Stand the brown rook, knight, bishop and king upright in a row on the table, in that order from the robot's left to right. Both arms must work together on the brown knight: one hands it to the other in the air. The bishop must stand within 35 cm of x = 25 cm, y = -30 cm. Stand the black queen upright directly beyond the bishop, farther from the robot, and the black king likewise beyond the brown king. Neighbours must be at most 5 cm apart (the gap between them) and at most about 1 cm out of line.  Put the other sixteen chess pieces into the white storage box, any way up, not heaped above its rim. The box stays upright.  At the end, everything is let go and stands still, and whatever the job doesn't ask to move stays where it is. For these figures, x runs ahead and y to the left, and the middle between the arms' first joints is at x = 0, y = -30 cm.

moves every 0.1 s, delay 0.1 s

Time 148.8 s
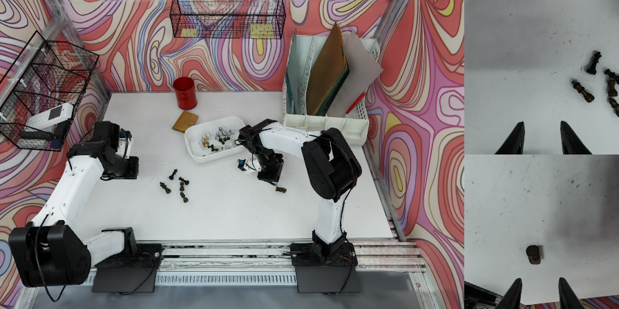C556 R535710362533594494531495595035 L413691360500594533600500498038

R508508489492500496500
R506507490493500497500
R506503492495500497500
R504500493497500498500
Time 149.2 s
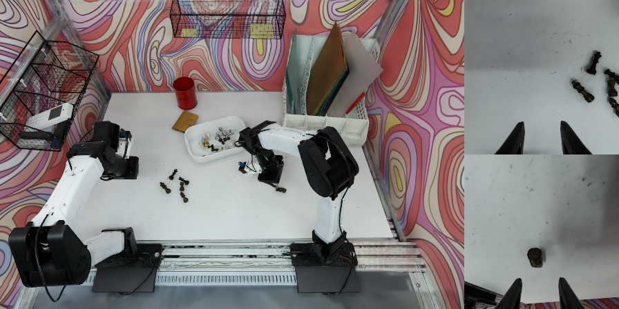C556 R536712360535593490531499595035 L413691360500594533600500498038

R502499495
R501499497
hold
hold
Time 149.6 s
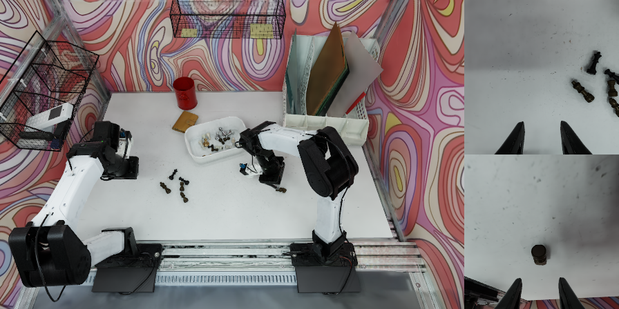C556 R537712359536592488531500595035 L413691360500594533600500498038

hold
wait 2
R498510502501497501500
R496519504502494502500
R497526504502494502500
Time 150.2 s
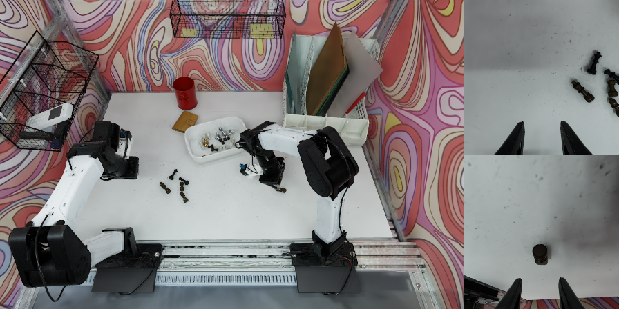C556 R537714358537592488530501595035 L413691360500594533600500498038

R496527505502495502500
R496520506502497501500
R496513506502498501500
R496507505503498501500
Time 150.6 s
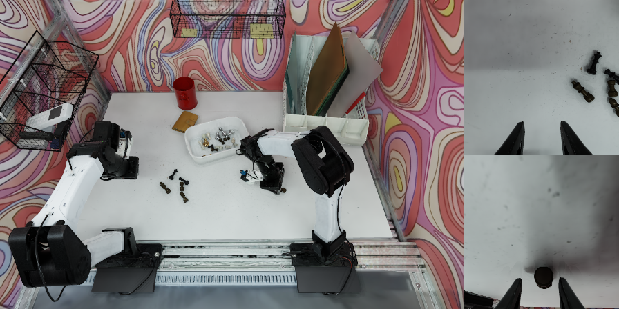C556 R538720358537592487528502596035 L413691360500594533600500498038

R496504504502498501500
R497502504502498501500
R496502504502498501500
R497502505502498501500
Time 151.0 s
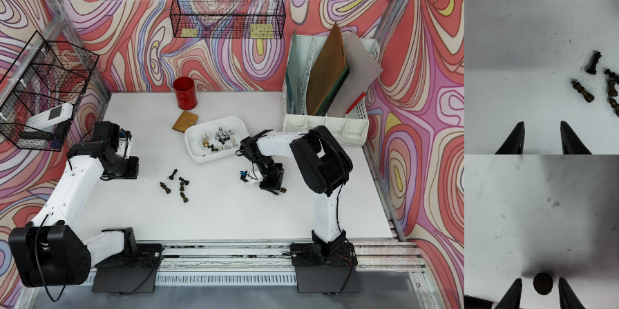C556 R538721358537592487528502596035 L413691360500594533600500498038

R497501505502498501500
R497501504
R498501502
R499500502
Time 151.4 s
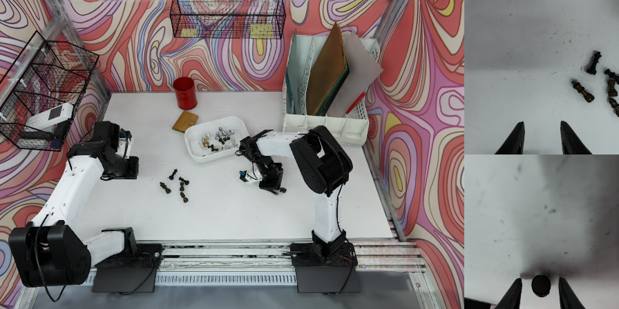C556 R537721358536593489526501596035 L413691360500594533600500498038

hold
hold
hold
R501500501501500500470
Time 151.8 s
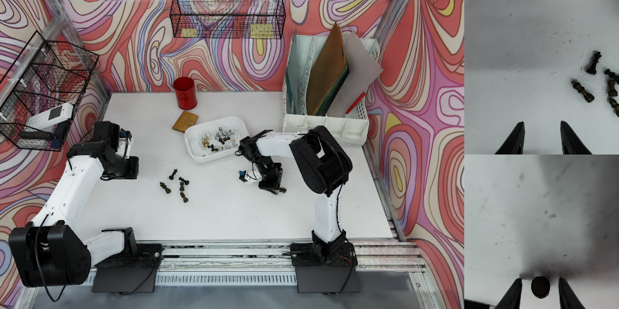C556 R536721359536593489526501597035 L413691360500594533600500498038

R501500501501500500470
R501499499500501500487
R501499496499502500490
R493488494499512504490
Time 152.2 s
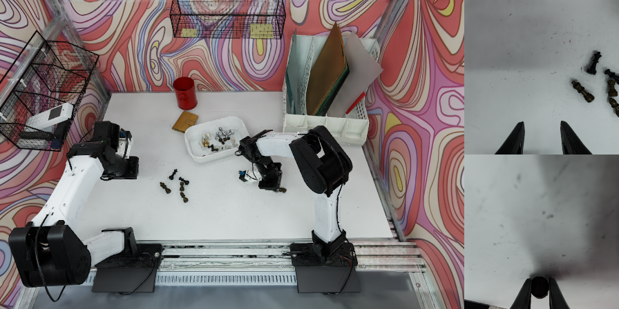C556 R536721359536593490526501597016 L413691360500594533600500498038

R486477492500522508490
R467465494499543517490
R450456498499560525490
R441452501494572528490
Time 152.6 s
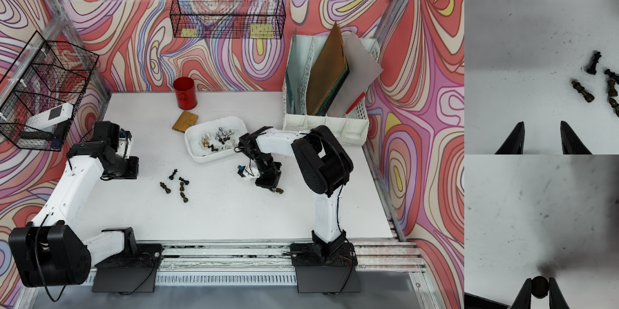C556 R530716359522596482551504586016 L413691360500594533600500498038

R439452500488577528490
R438455498477577525490
R436455498470576524490
R435453500462573522490 L513495499502494493500
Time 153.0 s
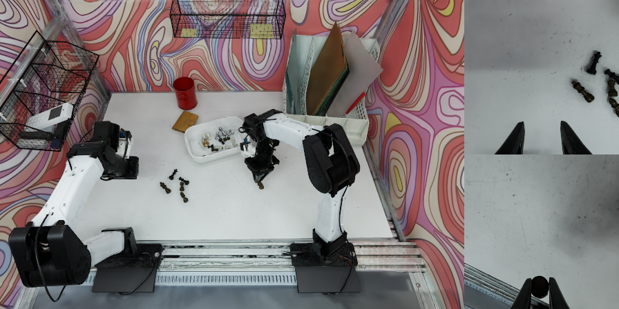C556 R514705361479593471591529530016 L413691360500594533600500498038

R436455502455570521490 L527491498504488486500
R436457505447564519490 L551481497508481475500
R437457508441560518490 L572473496511477465500
R439458511439551517490 L584469497512475459500
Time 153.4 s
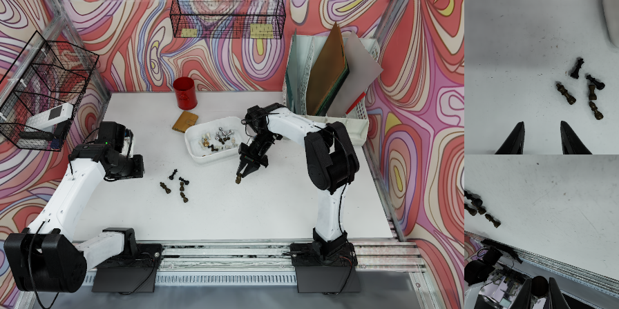C556 R498696361442571460580540455016 L425686359511591541598484508038

R443457511438544516490 L587470499510474455500
R455465509450530513490 L588474501506476453500
R467473505462520510490 L587474504505477453500
R480482501475510508490 L581478508503480457500
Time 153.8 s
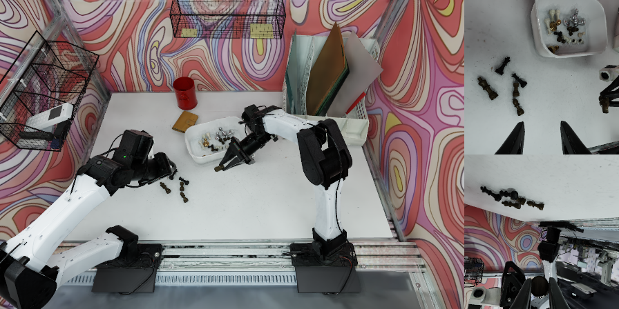C556 R485689364420544458552515416016 L454678356540576551582445518038

R488487499485505506490 L576481511503483461500
R493489500491503505490 L556494517502487473500
R495491500494502504490 L539504520502491484500
R496492499495501504490 L523509520502494491500
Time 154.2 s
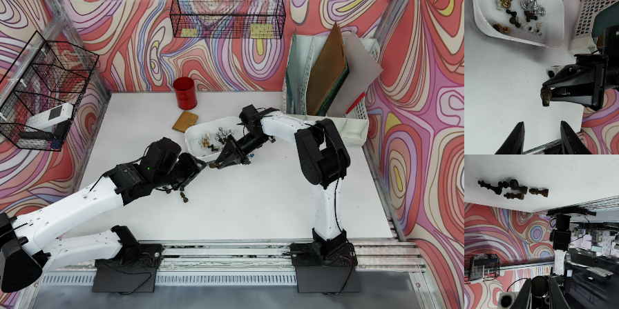C556 R483688364418538458548507413016 L475678357554565554563427526038

R496493498496500504490 L516507517503496494500
R497494498497500504490 L511508514502498497500
R498496499498500503490 L508510511
R499498499 L505507507
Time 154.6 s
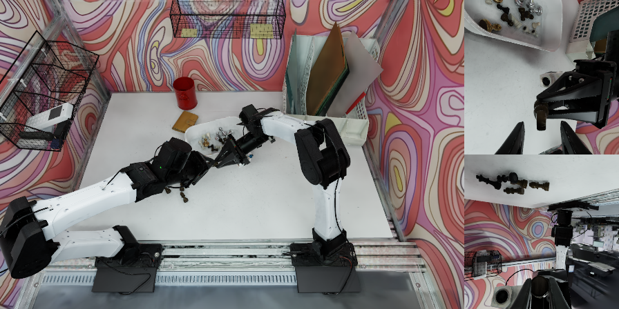C556 R482686364416534457547506412016 L479681361554563555560425527038

L503504504
L501502502
L500503501
L499504500
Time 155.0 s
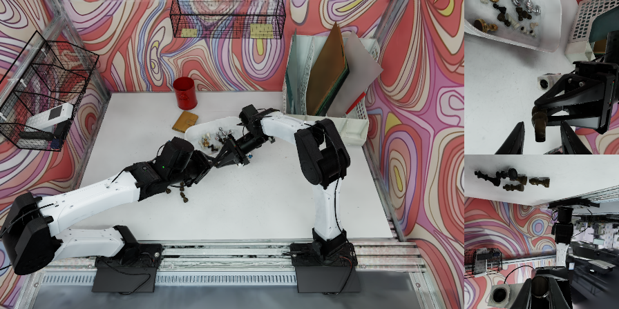C556 R482686364416533457547506412016 L480681362555562556560424526038

L499504500
L499503500
hold
hold
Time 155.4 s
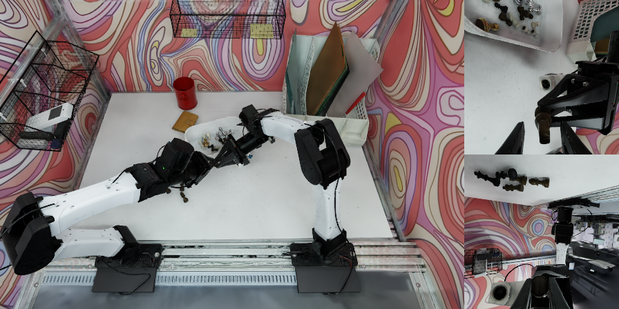C556 R482686364416533457547506412016 L480682361555562556560424526038

hold
hold
L500500500500499500467
L500500500500499500467
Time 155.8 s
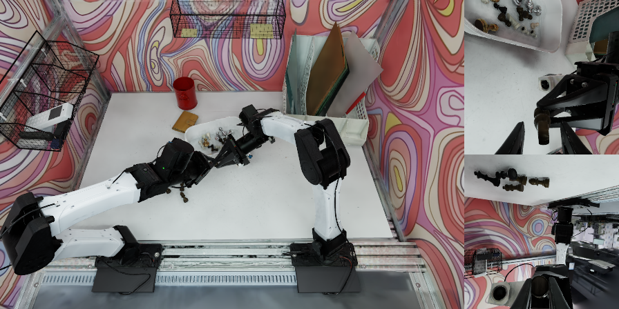C556 R482686364416533457547506412016 L480682362555562557559424526021

L500500500500500500484
hold
hold
hold
R500501500501500499522
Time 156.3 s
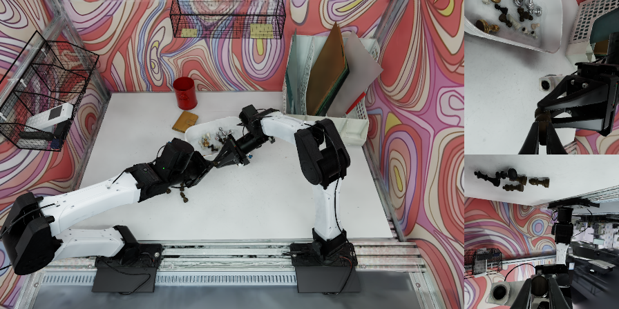C556 R482686364416533457547506412016 L479682362554562557559424526009

R500501500500500499522
R500501500500500499516
hold
hold
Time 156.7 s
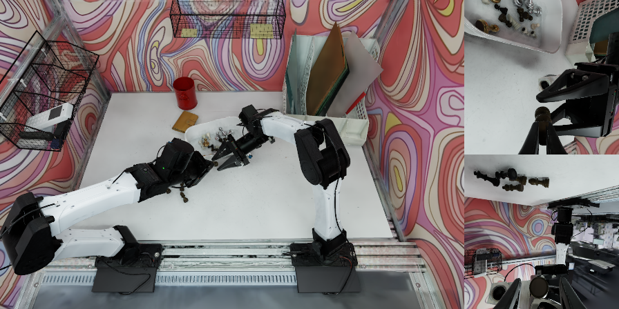C556 R482686364416533457547506412037 L480682362555562557559424526009

hold
R501500499
R502500498
R511499500501498499500 L493501493500504507491
R520497503502498498500 L485503485501509514491
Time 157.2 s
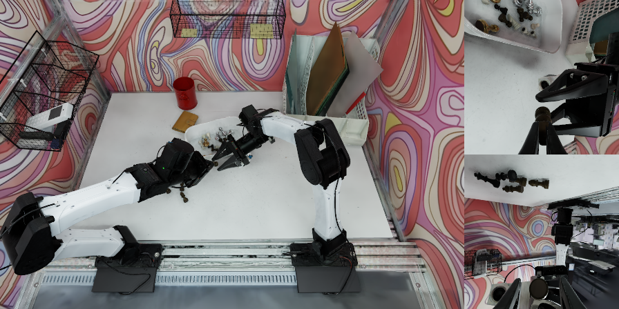C556 R482686363417534457548505412037 L479682362554562557560424526009

R544499507517495493500 L479513485503523531492
R566501511531492488500 L477521488506536544492
R588504507547486481500 L479531495505548551492
R599500500558480476500 L480541496502556554492
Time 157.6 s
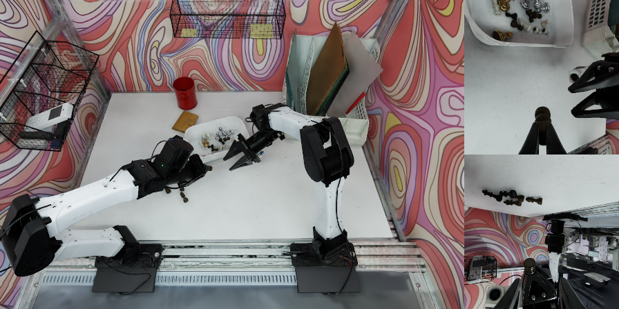C556 R498689367423551463552517416037 L474687361544575549585448505009

R603501492562473470500 L481548496498561552492
R605506492562470465500 L482549496494563548492
R605510496559466460500 L486549498492556538492
R607512499556464456500 L489550499491549529492
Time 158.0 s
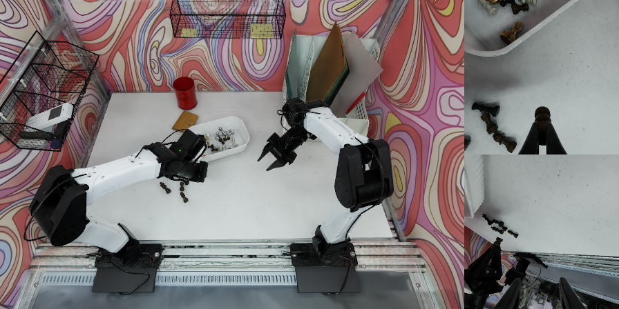C556 R529688362449586490576539449037 L469703363522594528590492457009

R603509502551464454500 L491542496492532518492
R599505502547465452500 L495532494494518509492
R577502503536473461500 L499515495497509503492
R557500504526481470500 L500507496498504501492
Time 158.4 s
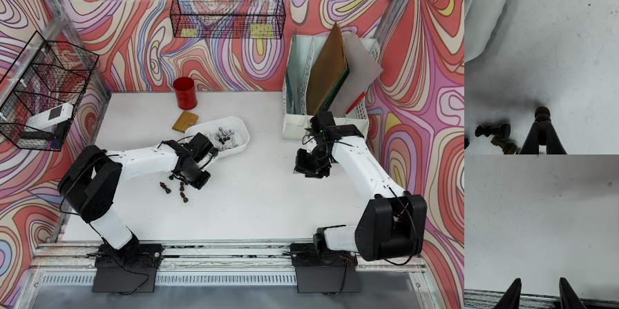C556 R557692356487597521598516488037 L467714363513597519577502437009

R533498509516488481500 L499505496497503501492
R519497511510493488500 L498505495496502501492
R510495512508496493500 L498505494496502501492
R507494511507498496500 L498505494496501501492
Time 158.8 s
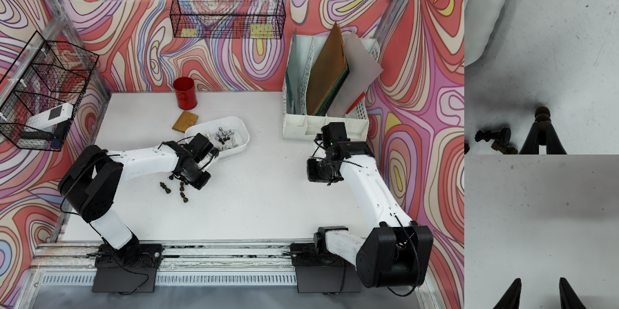C556 R564692356498596529600503499037 L467715363513597519576502435009

R505495509506499497500 L498504494496501501492
R505495508506500498500 L498503495497501501492
R504496507505500499500 L498501496
R502497504503500499500 L498500497
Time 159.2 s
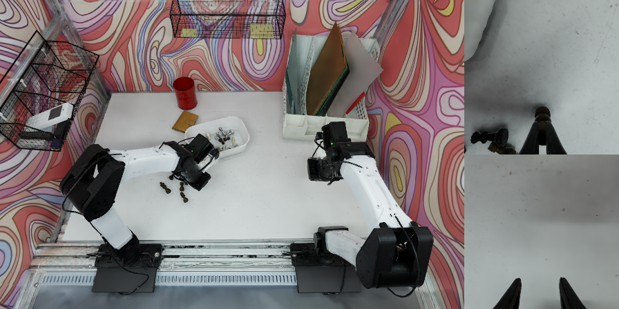C556 R565692357499595532600501500037 L467716362513598516576501435009

R501498503 L499500498
hold
hold
hold
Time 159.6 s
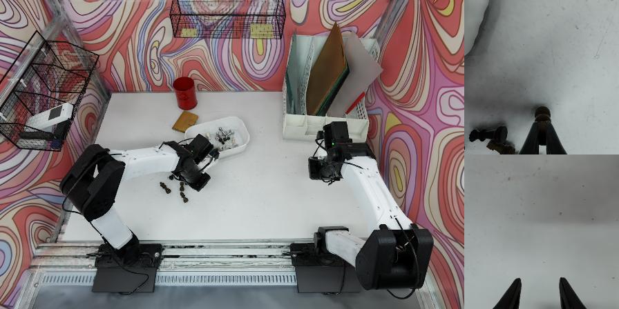C556 R565691358500594534600500500037 L466716361512598515576501435009

hold
L501501501
L501503501
L501504501
L501505501
L501504501501500499520
L501504501501500499520
L499504499500500500516
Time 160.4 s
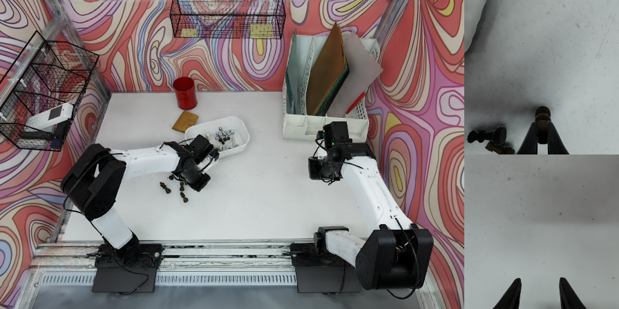C556 R565691358500594533600500500037 L466717361512598515576501435027

L498503498499500501500
L496488496
L494474493498500502500
L492458498499498501500
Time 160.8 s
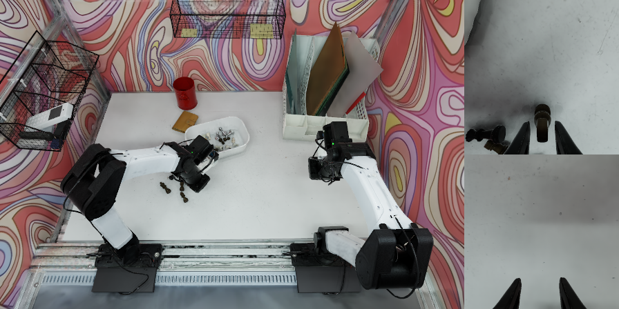C556 R565691358500594533600500500037 L465717359509599512576501434027

L494443506503497498500
L472455519506489496500
L449474526507483496500
L430502528505477497500
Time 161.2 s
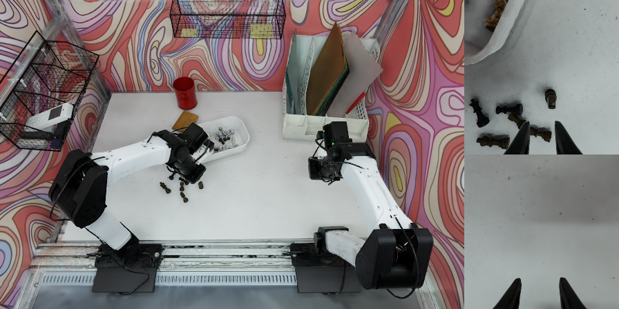C556 R565691358500594533600500500037 L458703366512598518582501443027

L427519526505477498500
L453528515503486499508
L477528509503493499508
L498516508505500498505
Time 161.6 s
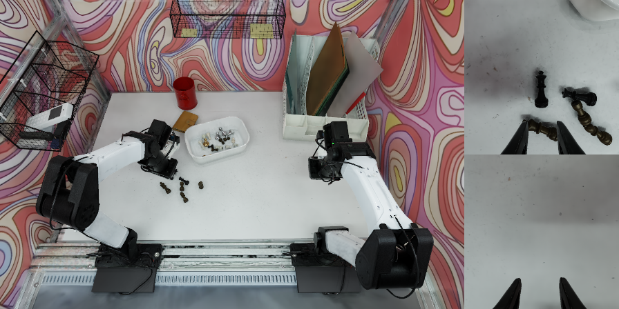C556 R565691358500594533600500500037 L437711369506598519593501464034

L503509507504501498500
L504501508504501498500
L504499507504501499500
L503499505503501499500
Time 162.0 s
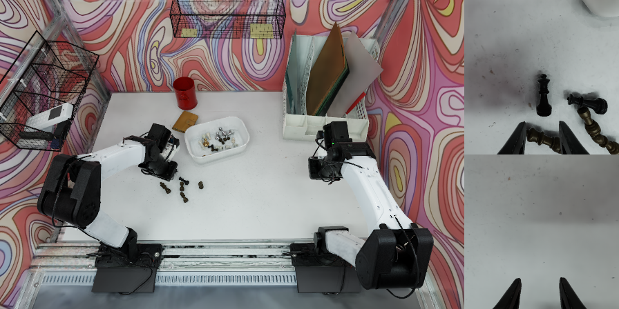C556 R565691358500594533600500500037 L437714370507598520593501463035

L503500504
L501500503
hold
hold
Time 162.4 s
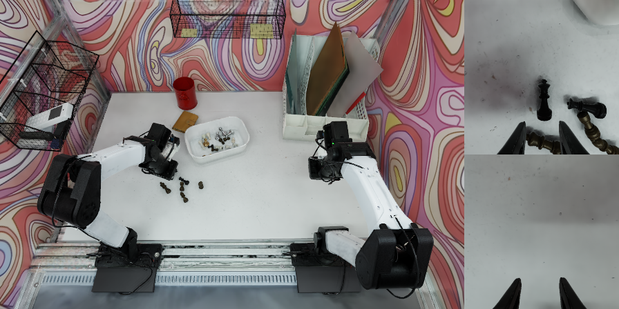C556 R565691358500594533600500500037 L438713371508597522593501462035

hold
hold
hold
L501506502501500500500
L502513504502500499500
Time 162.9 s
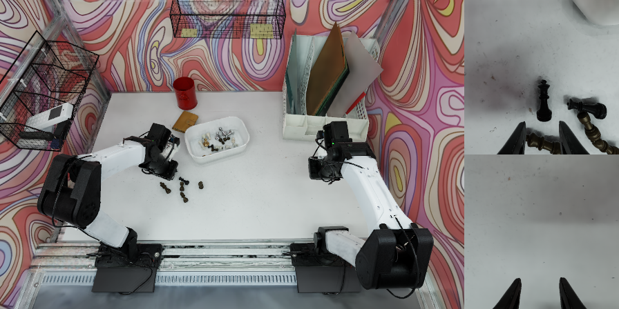C556 R565691358500594533600500500037 L438714371508597522593501462035

L502519503
L501521502500500500500
L501515502
L501509502
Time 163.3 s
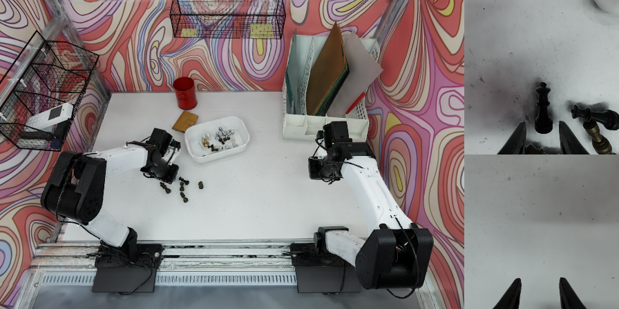C556 R565691358500594533600500500037 L438720370508597521593500462035

L501504502
L501501502
L501500502
hold
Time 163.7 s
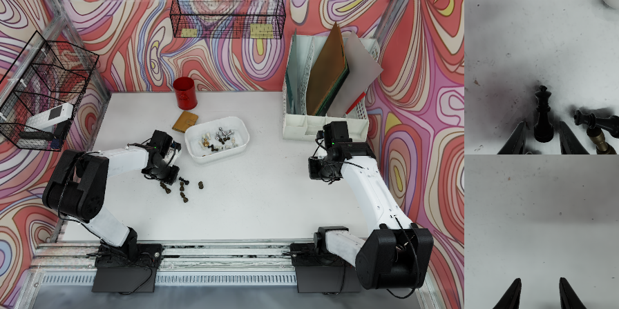C556 R565691358500594533600500500037 L438721371509597522593501462035

hold
hold
hold
L500500501499500501474
L500500501499500501474
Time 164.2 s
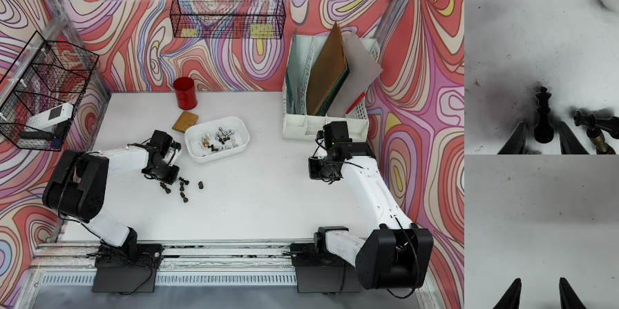C556 R565691358500594533600500500037 L438721371509597523593501462024

L499500499498500501486
L499500497498500501493
L498489492496502502492
L497478488494503503492
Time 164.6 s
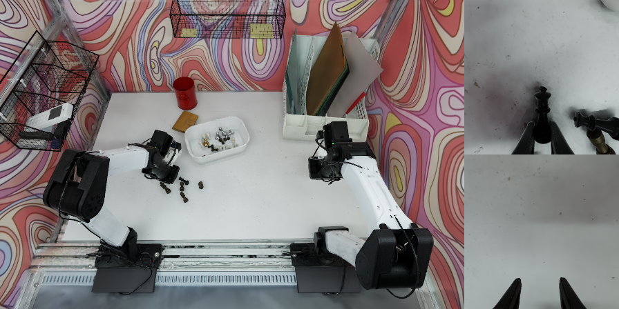C556 R565691358500594533600500500037 L438721371508597522593500462017

L505458482493517504490
L514439479495531504490
L528441472497549503490
L535453463496562502490
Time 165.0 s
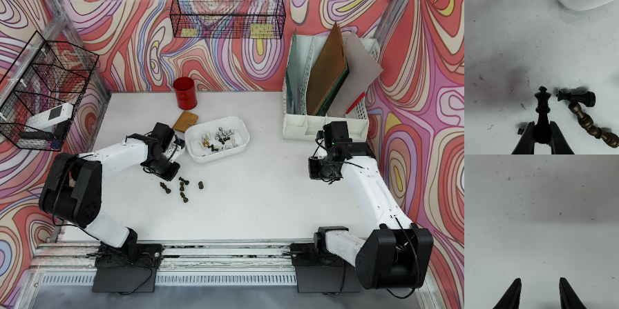C556 R565691358500594533600500500037 L443707369510598518581503441017

L538474455494569502490
L538484454494571501490
L541492459498571497490
L544498463501570494490
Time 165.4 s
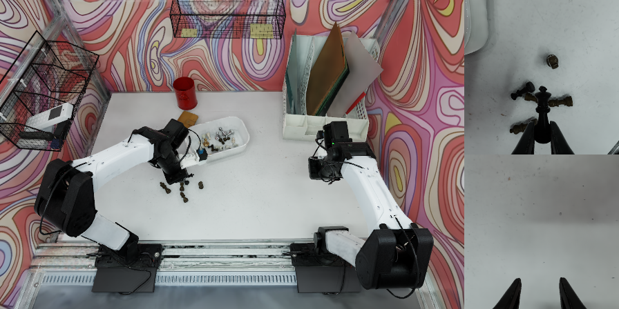C556 R565691358500594533600500500037 L456701357516599505524501403017

L541519469502561493490
L537536475502552492490
L523547483500533494490
L512548489499519495490
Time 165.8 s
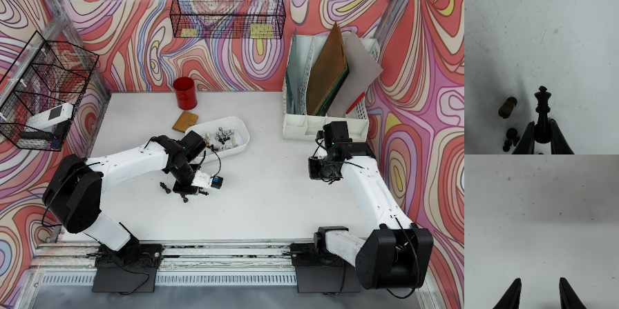C556 R565691358500594533600500500037 L466711347520598494470500405017

L506535495500509496490
L504524496499505497490
L505512498500503497490
L504505498499502497490
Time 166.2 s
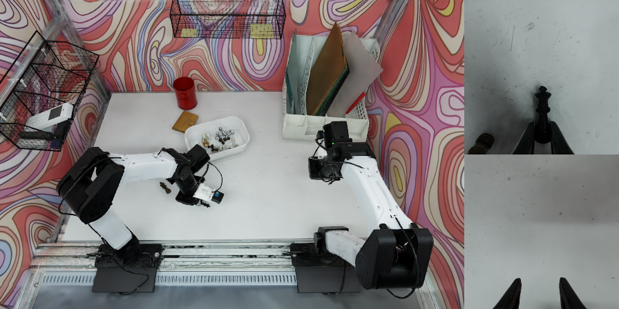C556 R565691358500594533600500500037 L466721346520598492464500407017

L503501497499501497490
L502500496
L501500494
L500500494497501499490
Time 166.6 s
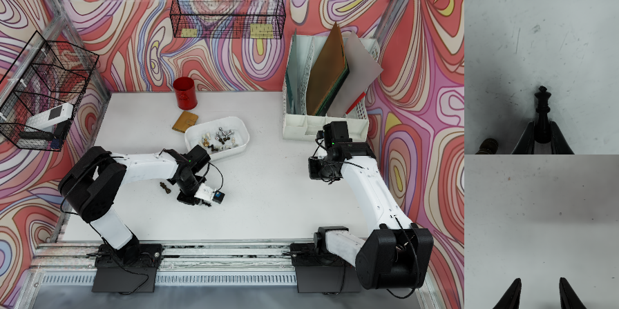C556 R565691358500594533600500500037 L467721347521597493463501407017

L500500494
L499500496
L499500497
L499500498
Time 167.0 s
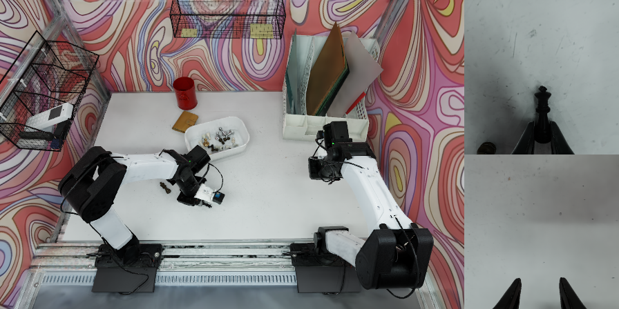C556 R565691358500594533600500500037 L467721346522597492463501407017

hold
hold
hold
L499500500500500501517
L499500500500500500517
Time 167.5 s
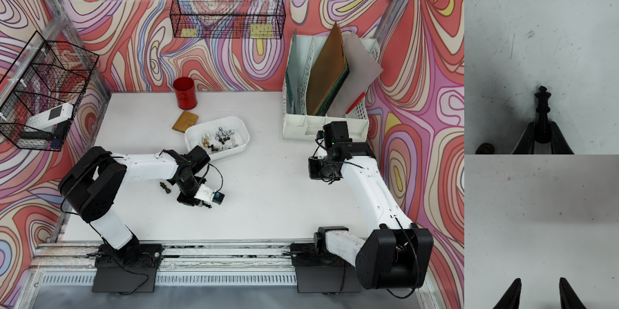C556 R565691358500594533600500500037 L467721345522597491463500407020

L496500500500498503513
L492501499500497505500
L489494499505495519500
L488486499510494532500
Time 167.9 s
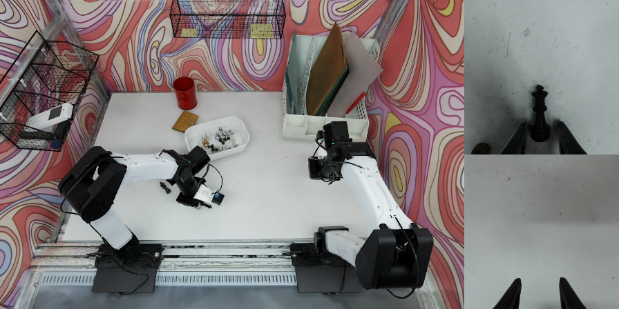C556 R565691358500594533600500500037 L466721344518598490463498407032

L500482502519496547500
L507484506526496557500
L506499506524496549500
L499508505520496538500
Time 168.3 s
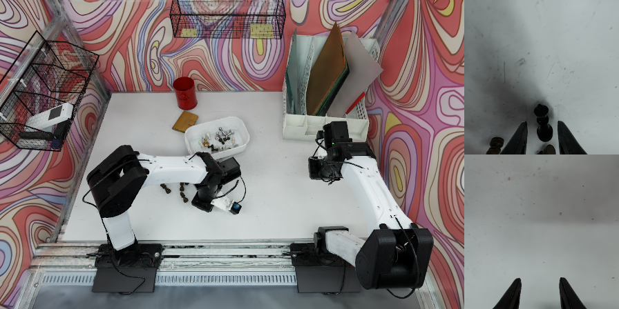C556 R565691358500594533600500500037 L476719341476597508458497409032

L488504507513495523500
L489499510509496513500
L491499509506497507500
L493499508505499505500
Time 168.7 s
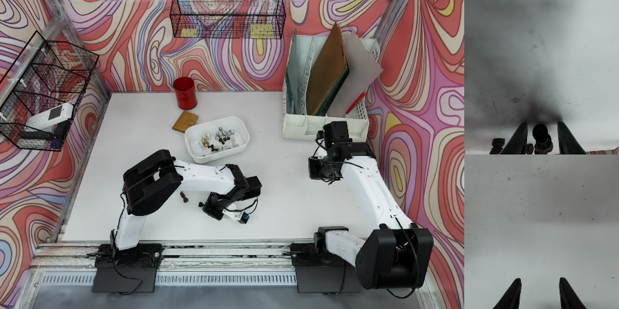C556 R565691358500594533600500500037 L475721341461591514461497408032

L494499507505499505500
L494499507504499504500
L494499507504499504500
L494499507504499504500
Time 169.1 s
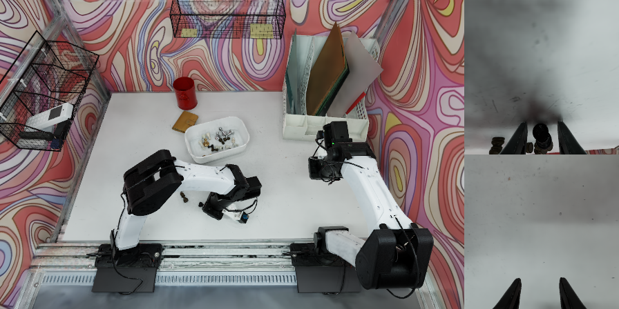C556 R565691358500594533600500500037 L475721341461591515461498408032

L495499506503499504500
L497499504502499503500
L499499503
L500499502
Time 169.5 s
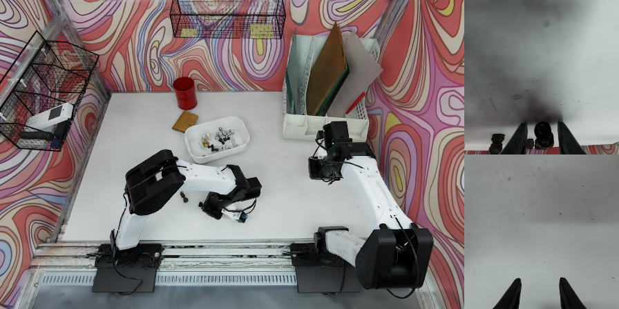C556 R565691358500594533600500500037 L473721342457589517462499408032

hold
hold
hold
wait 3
L501499499500500499474
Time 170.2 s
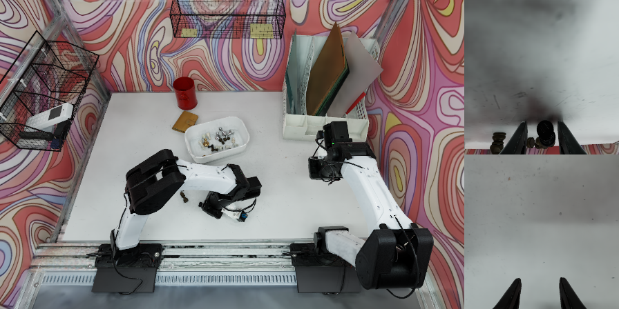C556 R565691358500594533600500500037 L473721343457589517462499407032

L501499499500500499474
L499499499500500500487
L498498499501499500495
L500486503507493499495
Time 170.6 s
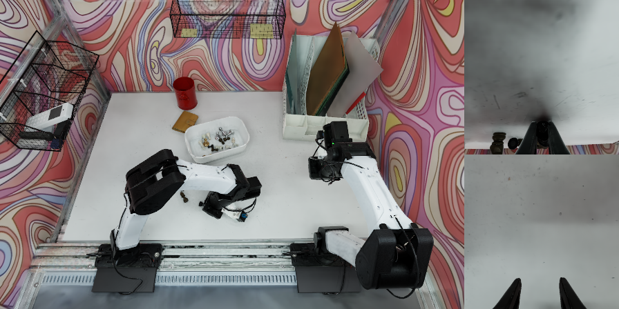C556 R565691358500594533600500500037 L473721343457589517462499407013

L501474507512488498495
L509467518528473491490
L515463528543462483490
L519466534551454476490
